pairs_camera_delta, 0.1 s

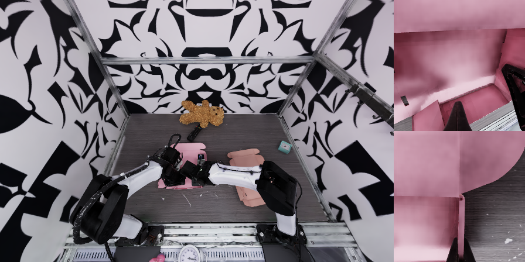R 25 252 789, 0 30 95, 100 -5 1, 6. L -69 264 764, 42 56 72, 91 -27 -32, 0. Camera 802, 0 -62 -78

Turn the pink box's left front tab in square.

R: position x=+0 y=+0 z=+0 grip=-1 | L: position x=+4 y=+5 z=-6 rotation rx=+1.1 ry=+0.0 rz=-0.9
